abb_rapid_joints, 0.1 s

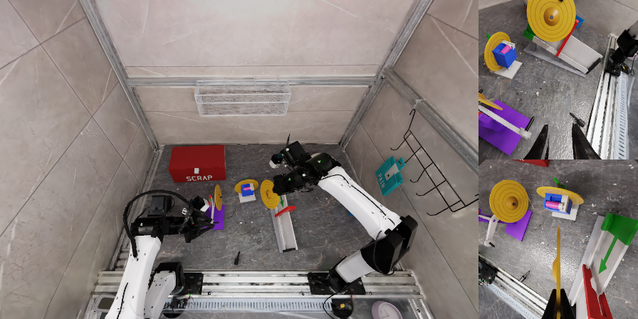R joints 33 90 92 -69 -13 14, 280 -78 239, 18 39 -90, 38 -87 -30, 3. L joints 4 47 42 -62 56 48, 161 172 205, 25 -83 -50, -88 -41 24, 24. Camera -116 60 901, 64 0 -77, 0 -100 0
T_ROB_R: MoveAbsJ [33.4,90.5,92.1,-69.0,-13.0,14.4], vmax, fine, tool0;
T_ROB_R: g_MoveTo 2.9;
T_ROB_L: MoveAbsJ [3.5,47.1,41.6,-61.9,56.4,48.1], vmax, fine, tool0;
T_ROB_L: g_MoveTo 23.8;

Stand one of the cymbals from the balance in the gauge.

T_ROB_R: MoveAbsJ [32.4,98.3,102.9,-75.9,-2.8,23.6], vmax, fine, tool0;
T_ROB_R: g_MoveTo 0.0;
T_ROB_L: MoveAbsJ [3.5,47.1,41.6,-61.8,56.4,48.1], vmax, fine, tool0;
T_ROB_L: g_MoveTo 24.6;
